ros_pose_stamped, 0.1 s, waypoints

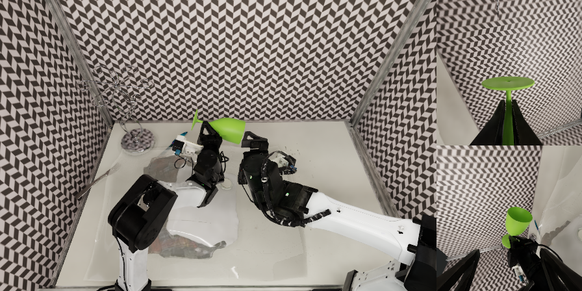R 342 -12 304, 96 14 -24, -25 4 -97, 96. L 472 113 265, 97 18 18, -14 -21 97, 9. Camera -109 67 878, 63 0 -78, 0 -100 0
right_pose: {position: {x: 0.3423, y: -0.0123, z: 0.3042}, orientation: {x: -0.577, y: 0.536, z: -0.385, w: 0.482}}
right_gripper: {position: 0.0958}
left_pose: {position: {x: 0.4718, y: 0.1128, z: 0.2649}, orientation: {x: 0.452, y: 0.452, z: 0.635, w: 0.435}}
left_gripper: {position: 0.0092}

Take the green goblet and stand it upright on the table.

right_pose: {position: {x: 0.3414, y: -0.0135, z: 0.3067}, orientation: {x: -0.575, y: 0.536, z: -0.386, w: 0.483}}
left_pose: {position: {x: 0.4594, y: 0.1067, z: 0.2792}, orientation: {x: 0.417, y: 0.468, z: 0.593, w: 0.504}}
left_gripper: {position: 0.0000}
